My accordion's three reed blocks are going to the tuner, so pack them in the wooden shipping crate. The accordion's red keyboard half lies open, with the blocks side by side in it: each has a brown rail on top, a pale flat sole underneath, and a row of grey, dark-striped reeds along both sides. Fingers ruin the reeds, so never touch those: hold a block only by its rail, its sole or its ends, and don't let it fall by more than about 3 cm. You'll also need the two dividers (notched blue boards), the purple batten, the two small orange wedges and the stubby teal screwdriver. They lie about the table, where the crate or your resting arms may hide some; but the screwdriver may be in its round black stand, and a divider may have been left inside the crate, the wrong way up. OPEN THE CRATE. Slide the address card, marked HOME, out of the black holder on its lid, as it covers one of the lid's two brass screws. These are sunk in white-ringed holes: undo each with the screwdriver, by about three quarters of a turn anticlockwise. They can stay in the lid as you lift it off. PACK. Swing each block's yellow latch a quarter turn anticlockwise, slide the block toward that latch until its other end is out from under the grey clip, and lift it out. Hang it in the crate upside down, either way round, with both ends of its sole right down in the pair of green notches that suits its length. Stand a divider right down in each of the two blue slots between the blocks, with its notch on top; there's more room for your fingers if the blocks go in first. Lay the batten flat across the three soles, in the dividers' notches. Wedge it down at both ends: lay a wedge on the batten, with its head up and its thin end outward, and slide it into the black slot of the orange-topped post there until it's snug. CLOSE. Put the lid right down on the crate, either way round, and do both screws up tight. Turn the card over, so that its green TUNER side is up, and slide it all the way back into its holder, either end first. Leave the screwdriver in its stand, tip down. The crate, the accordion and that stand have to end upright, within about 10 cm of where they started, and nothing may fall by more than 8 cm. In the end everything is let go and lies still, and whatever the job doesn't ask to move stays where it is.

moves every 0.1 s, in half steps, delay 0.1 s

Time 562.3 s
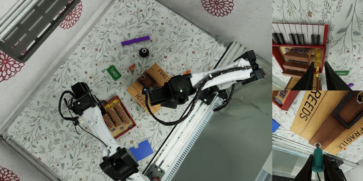C580 R538713277504600497521502598024 L454731266498600498440500580027

R501512502498506501490
R501514502500508500490
R503514500500508500490
R503512500500508500490
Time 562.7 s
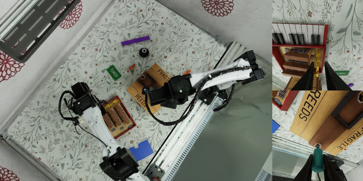C580 R538714277504600497522502597024 L454731266498600498440500580027

R503514500500500500490
R503512500500494500490
R503512500500488500490
R503512500500484500490
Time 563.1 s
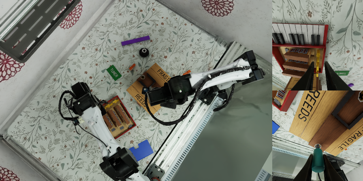C580 R538714277504600497523502597024 L454731266498600498440500580027

R501514502500492500490
R503514503500502500490
R504514502
R503512500
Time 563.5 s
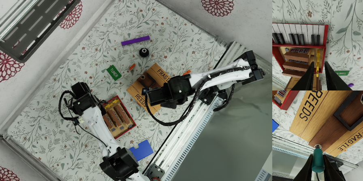C580 R538715277504600497520502598024 L454731266498600498440500580027

R503510500
R501508502
R503508500
R503508500
R503506500
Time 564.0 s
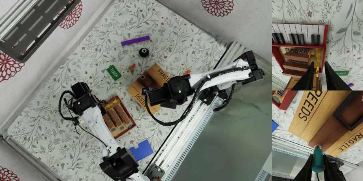C580 R538716277504600498520502598024 L454731266498600498440500580027

hold
hold
hold
hold
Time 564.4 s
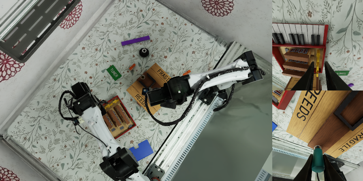C580 R538717277505600498521501598024 L454731266498600498440500580027

R500500500
hold
R501500502498454501490
R500500500500406500490
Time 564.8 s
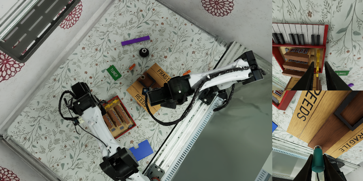C580 R538717278504600497520502598024 L454731266498600498440500580027

R500500500501366502490
R500500500501344502490
R500500500501334502490
R498500501501330502490
